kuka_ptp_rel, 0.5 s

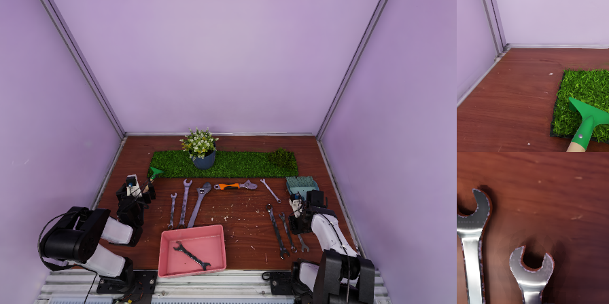R joints -14 66 28 -38 -7 -22, 201 -332 24, 24 7 -97, 16 -99 -3, 12. L joints -6 90 8 74 -22 4, 344 335 115, 95 28 -14, 27 -96 -12, 93. Camera -132 -65 886, 65 1 -76, 1 -100 -1

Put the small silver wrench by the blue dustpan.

R: PTP_REL {A1 0.06, A2 1.14, A3 -1.62, A4 3.02, A5 0.13, A6 0.11}
R: GRIP(0.0)
